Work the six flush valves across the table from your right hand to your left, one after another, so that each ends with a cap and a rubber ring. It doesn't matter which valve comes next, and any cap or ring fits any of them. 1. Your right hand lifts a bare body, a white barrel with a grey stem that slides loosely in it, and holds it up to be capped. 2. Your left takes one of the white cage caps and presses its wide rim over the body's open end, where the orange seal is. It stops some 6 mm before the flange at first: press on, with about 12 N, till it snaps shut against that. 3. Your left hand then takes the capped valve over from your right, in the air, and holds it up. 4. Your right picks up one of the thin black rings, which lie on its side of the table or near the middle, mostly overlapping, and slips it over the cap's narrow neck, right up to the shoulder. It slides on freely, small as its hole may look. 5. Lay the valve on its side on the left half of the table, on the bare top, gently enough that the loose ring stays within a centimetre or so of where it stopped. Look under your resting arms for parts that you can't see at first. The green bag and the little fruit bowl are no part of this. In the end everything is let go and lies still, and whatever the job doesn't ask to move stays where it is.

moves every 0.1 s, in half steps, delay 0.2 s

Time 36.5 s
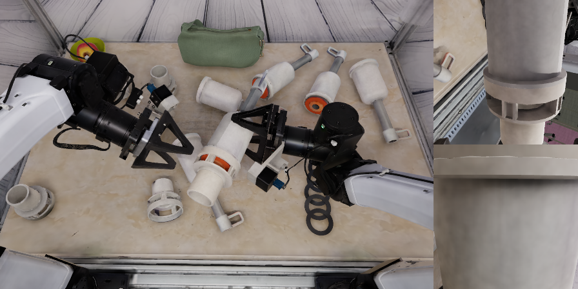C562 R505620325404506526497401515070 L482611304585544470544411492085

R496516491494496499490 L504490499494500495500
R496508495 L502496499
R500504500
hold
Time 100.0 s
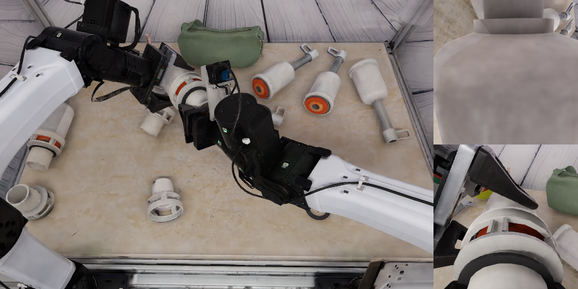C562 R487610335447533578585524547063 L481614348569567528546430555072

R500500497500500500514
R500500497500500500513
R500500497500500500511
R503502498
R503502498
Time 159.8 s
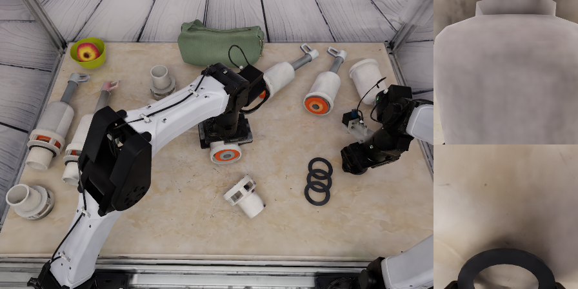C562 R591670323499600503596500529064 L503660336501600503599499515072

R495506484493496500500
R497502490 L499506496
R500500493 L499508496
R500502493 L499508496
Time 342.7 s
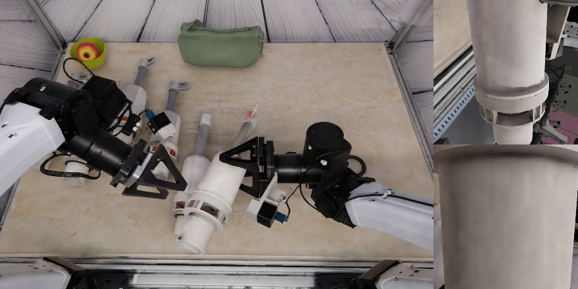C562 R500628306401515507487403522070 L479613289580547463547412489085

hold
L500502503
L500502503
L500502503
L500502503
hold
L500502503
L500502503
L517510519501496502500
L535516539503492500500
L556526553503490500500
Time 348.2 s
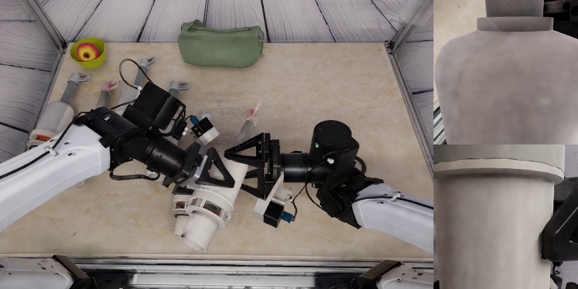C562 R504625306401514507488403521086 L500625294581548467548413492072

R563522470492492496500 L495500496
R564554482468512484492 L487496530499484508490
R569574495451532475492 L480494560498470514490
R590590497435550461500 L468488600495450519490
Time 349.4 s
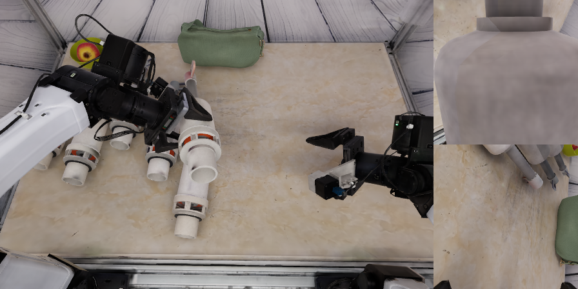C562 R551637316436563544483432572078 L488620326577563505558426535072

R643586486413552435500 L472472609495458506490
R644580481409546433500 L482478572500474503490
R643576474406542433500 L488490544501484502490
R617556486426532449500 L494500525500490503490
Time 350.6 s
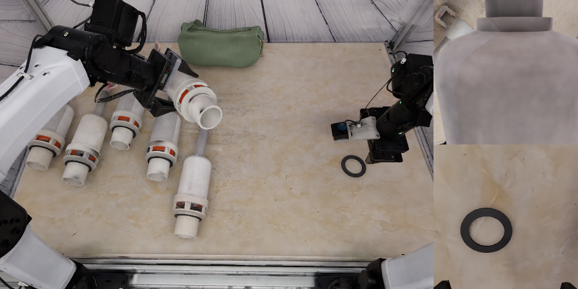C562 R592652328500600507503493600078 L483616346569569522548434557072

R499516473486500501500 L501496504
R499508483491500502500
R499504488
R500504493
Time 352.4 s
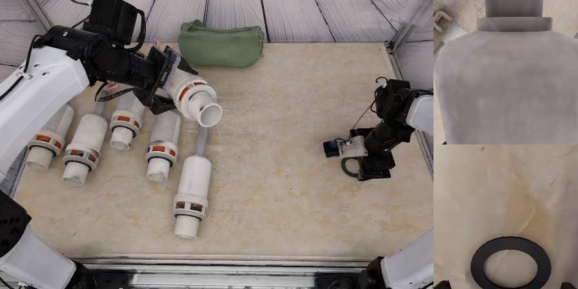C562 R593669323500600496504504600078 L483615347569569524548432556072

R499514506503498500500
R499512498500498500500
R498512497
R498510497
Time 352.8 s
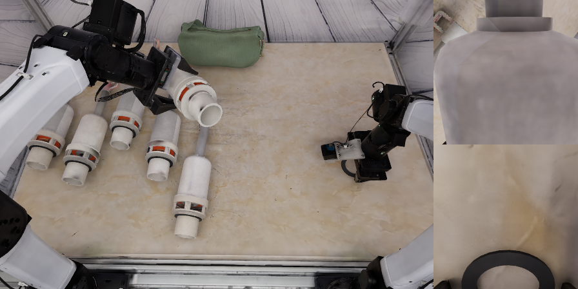C562 R593672323500600497504503600078 L483615347569569524548432556072

R498510497
R498510497
R498510497
R498510497
R498510497498498501469
R498510497498498501469
R497510492496498501483
R498510491496498501484
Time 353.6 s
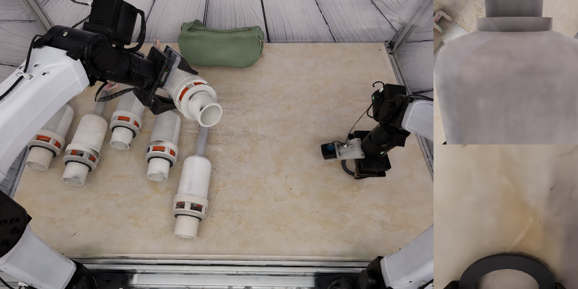C562 R593672324501600498504502600064 L483615347569569524548432556072

R498510491496498501484
R498510491496498501484
R498510491
R498510491
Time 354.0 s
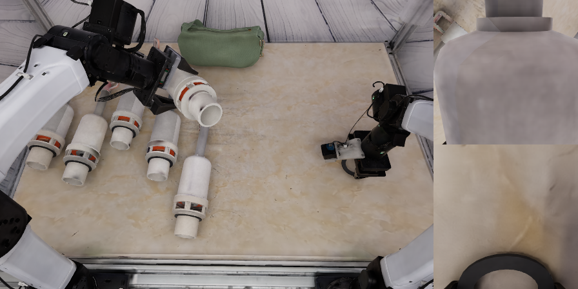C562 R593672324501600499504501600063 L483615347569569524548432556072

R498510491
R498510491
R498510491
R498510491
R497510492
R498510491
R498510491
R498510491
R498510491
R498510491
R498510491
R495484484491500502490
R493458475487500503490
R478422471488508507490
R465388477493516510490
R429364499509536521490
R389358509520554533490
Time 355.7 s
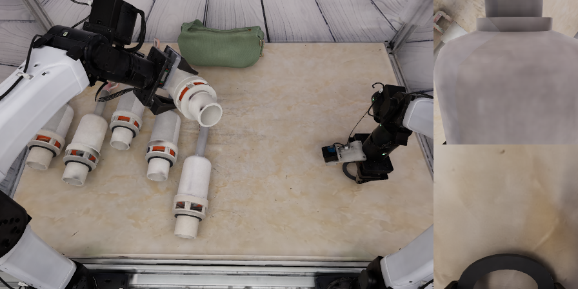C562 R592670319499600491504509599063 L483615347569568524548432556072

R362366504523564540490
R352374500520570545490
R353378499518572547490
R353378499518572547490
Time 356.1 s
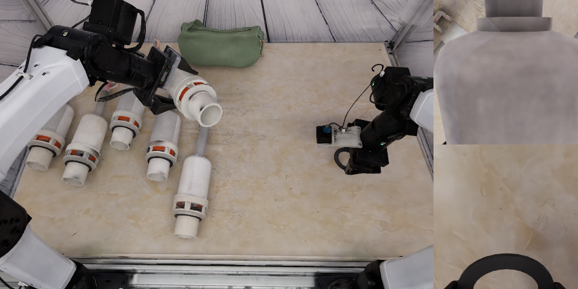C562 R577653320487599499523504597063 L483615347569568524548432556072

R356378502519572548490
R357376504520574550490
R360376508520576550490
R361374513522576551490
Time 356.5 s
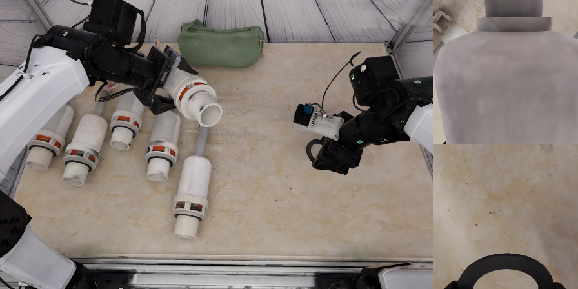C562 R554639317471595512549504587064 L483615347569568524548432556072

R364372516523578553490
R370366524527580552490
R373356529531580554490
R374348533534582555490
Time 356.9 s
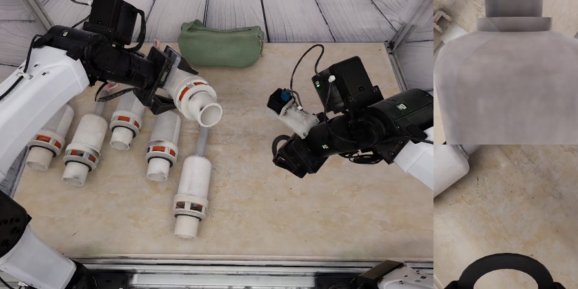C562 R531628314461589525570510570064 L483615347569568524548432556072

R381352535534574552490
R386364539533566550490
R414396543525544539490
R440420540520524530490
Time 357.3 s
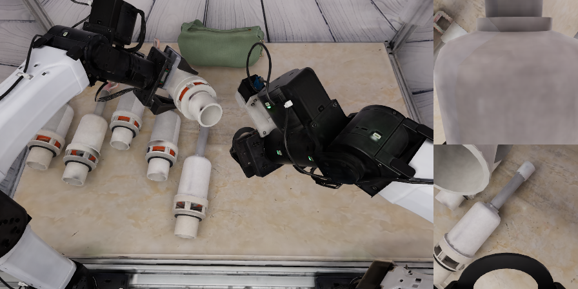C562 R510615312458579544585517551064 L483615347569568524548432556072

R468426534518514524490
R479426529520510523490
R484426525520508523490
R484428522520508523490
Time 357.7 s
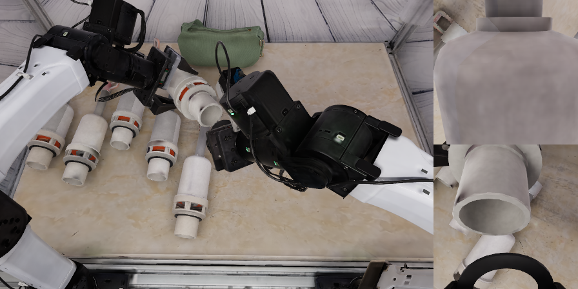C562 R501613315459577550588519543064 L483615347569568524548432556072

R484428522517506522490
R486430521517506522490
R489436518516506521490
R491452512512504516490
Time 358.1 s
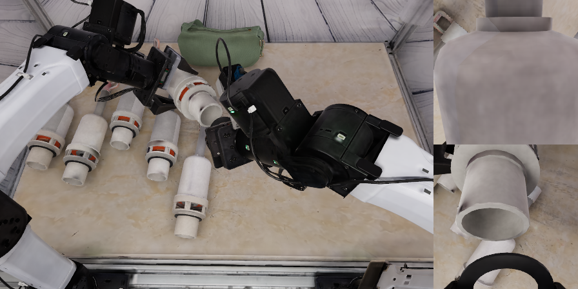C562 R501611316458575552588520542064 L483615347569568524548432556072

R498470504507502510490
R501480502504500505490
R502490499
hold
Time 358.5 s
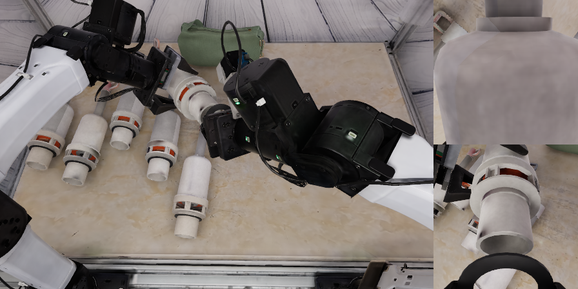C562 R499604318454568557588524542064 L483615347569568524548432556072

R500504497
R500504497
R500504497
R500504497
R502504499
R502506499
R502506496
R500506497
R500506497
R502504499
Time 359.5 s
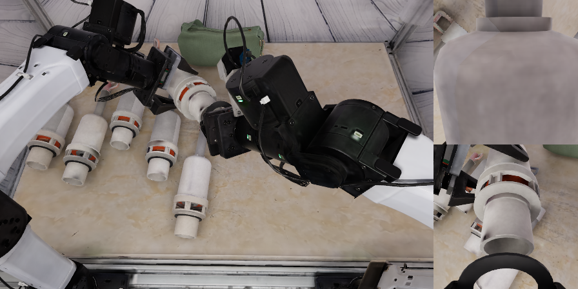C562 R499603318453567557587525542064 L483615347569568524548432556072

hold
hold
hold
hold
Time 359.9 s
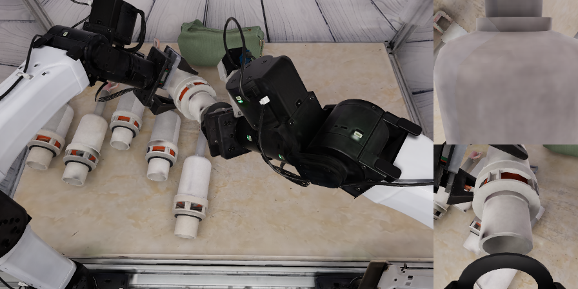C562 R499603318454568557587525542064 L483615347569568524548432556072

R487514520499502496490
R476526541498504491490
R466524558503504498490
R467524565511504504490
R484520532512502506490
R496518501509502506490
R495526486
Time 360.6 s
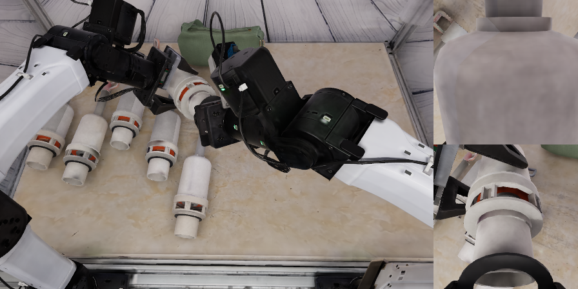C562 R495606325456568558589524540064 L483615347569568524548432556072

R493520485507504502490
R490514493511506504490
R487514500512508506490
R488506507521508514490
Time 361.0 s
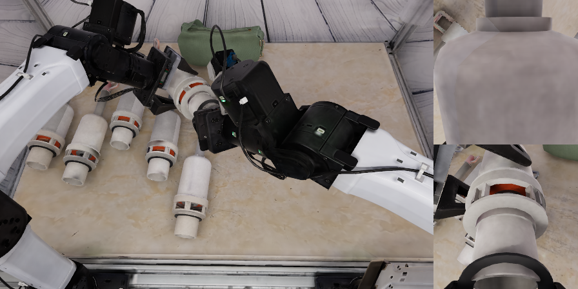C562 R495609324454566560588523541064 L483615347569569524548433556072

R488496514530510520490
R489488518542514528490
R487478523550516532490
R487492525545514526490
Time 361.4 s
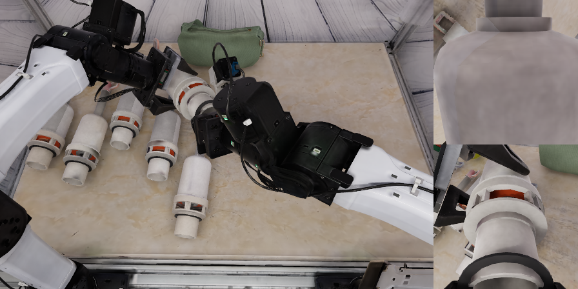C562 R494610325453556568588524541064 L483616347568569524548433556072

R485506527536510518490
R486516528520506507490
R485526527509504498490
R485526529504502495490
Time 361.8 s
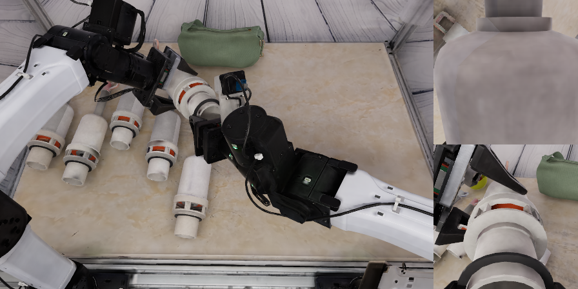C562 R492610328452538579587526541064 L483616347568569524548433557072

R483522528
R483516531502500496490
R485510529504500499490
R485510527
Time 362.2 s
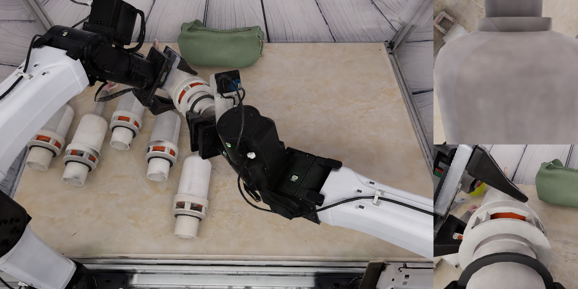C562 R491611331453536581588525541064 L483616347568569524548433556072

R485512524502500499490
R489510518
R491508514
R494508509
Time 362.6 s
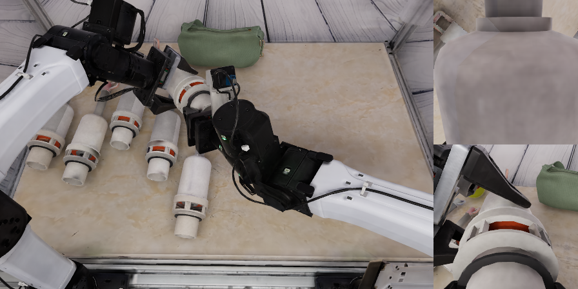C562 R489612334453535581588524541064 L483615347569568524547432556072

R493508508
R493510508
R493510508
R495508506
R498508504
R500506503 L502502496
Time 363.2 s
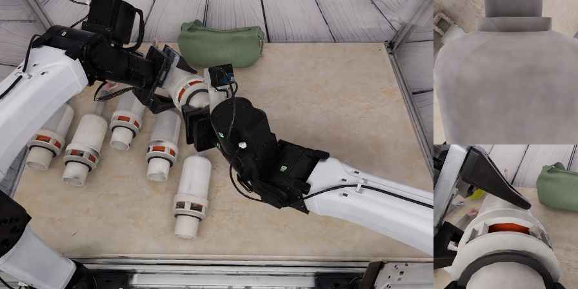C562 R488612335453535581588524541064 L482615348569568525547432556072

R501506502 L504502495
R501506502 L504500495
R501506502 L504500495
R501506502 L504500495
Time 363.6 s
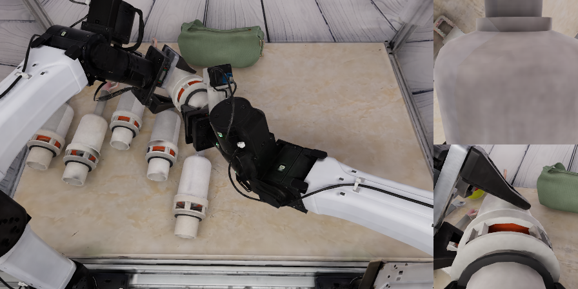C562 R488612336453535581588524541064 L482615348568569526547432556072

R502506499 L504500495
R502504499 L504500495
R502506499 L504500495
R502504499 L504500495
R502504499 L504500495
R502504499 L504500495
R502504499 L504500495
R502504499499500498514 L504500495
R502504499499500498513 L504500495
R502504499499500498511 L504500495
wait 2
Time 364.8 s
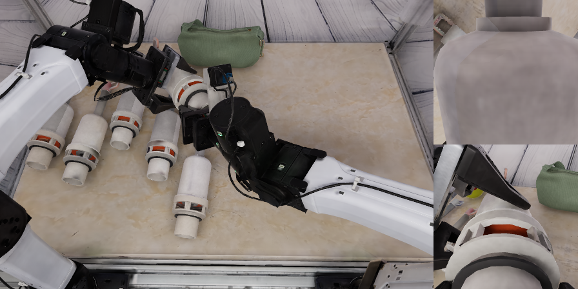C562 R488613336453535581588524541075 L482615348569568525547432556072

hold
R518488471500502500510
R539476445500502500510
R555466423500504500506
R561448411 L490502507
R553446424504506505500 L483504513502494506490
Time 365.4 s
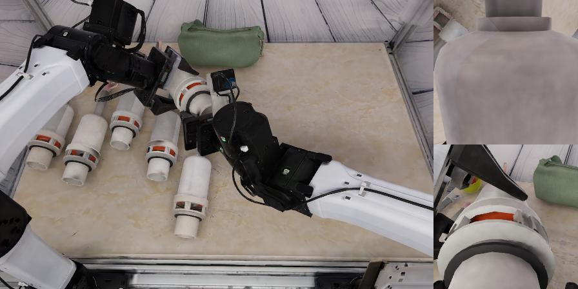C562 R491614332454538580589521541085 L484615346570568522548432556072

R550462437501506504500 L484504515502494506490
R531482464500506503500 L463512498507482520490
R514494482 L438516484513470533490
R506494495501504504500 L409530453512454549490
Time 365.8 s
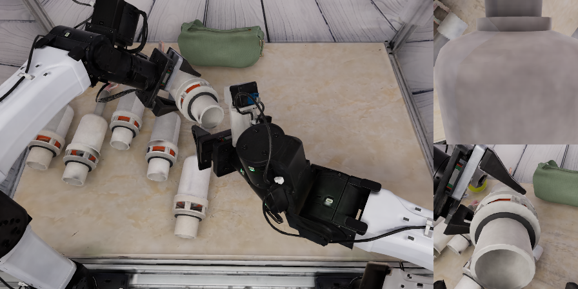C562 R497606320453536580588522542085 L484615345570568522548433556072

R503492498502504506500 L390532438514444557490
R503492498502504506500 L388544422504440562490
R503490498502504506500 L385558419496436564490
R503490498502504506500 L383572413482434559490
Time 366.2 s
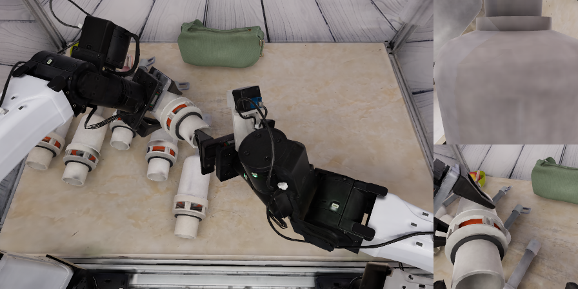C562 R498607319453537580588521542085 L473620335549580535551442564072

R503490498502504506500 L383580403470434553490
R503490498502504506500 L384574397463434543490
R502488499502502506500 L389568394457436536490
R503486500502502506500 L392564391455438527490
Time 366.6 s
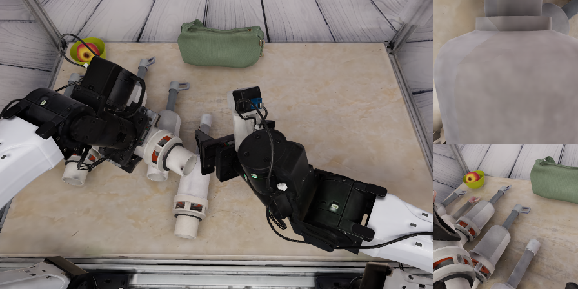C562 R498607319454537580589521541085 L460630320519592535543461581072

R503486500504502505500 L392562388453440524490
R503488500 L397564398456444521490
R500490500 L408566406459450516490
R500496500 L436578443474466512490
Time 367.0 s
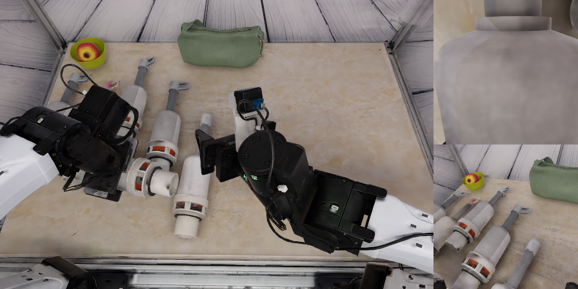C562 R499607319454536581589523540085 L448639306503598517520483596072

L461588475486480508490
L480584493495492506490
L487578503499496506490
L486560495496498508490
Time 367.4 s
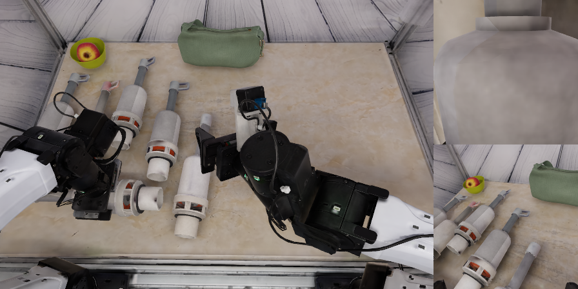C562 R499606319454535582589523540085 L439650298498600505504495600072

L483546488492498509490
L482528483490498510490
L480518477487498510490
L479514476487498510490
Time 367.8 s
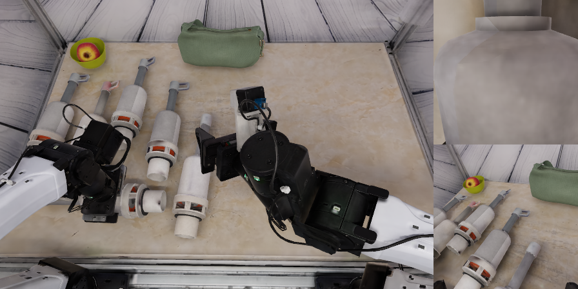C562 R499606319454535582589523540085 L439658299499600506503494600072

L479512476486498511490
L479512476487498513490
L479512476488498511490
L480512477488498511515
L480512477488498511515
L483510481490498510512
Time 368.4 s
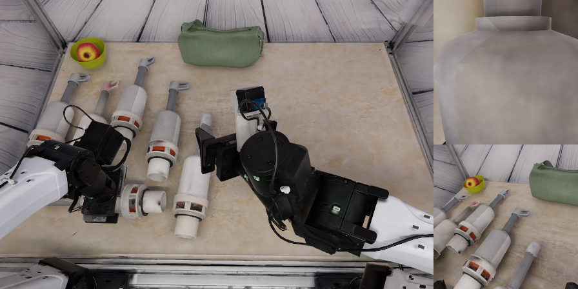C562 R499606319454535582589523540085 L439659298499600506503494600072

L484508482490498510500
L488506484492498506500
L492504489495500504500
L495502494
